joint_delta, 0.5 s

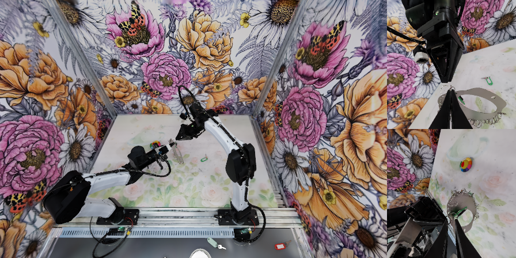R joints 27 110 106 -63 -43 14, 331 2 232, -5 74 -67, 37 -61 -70, 13. L joints -35 78 27 49 15 35, 301 37 219, 64 -77 -3, -64 -51 -57, 2. Camera -149 -83 875, 65 1 -76, 0 -100 0

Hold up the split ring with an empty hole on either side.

R498501495511499503499 L500500500500500500498
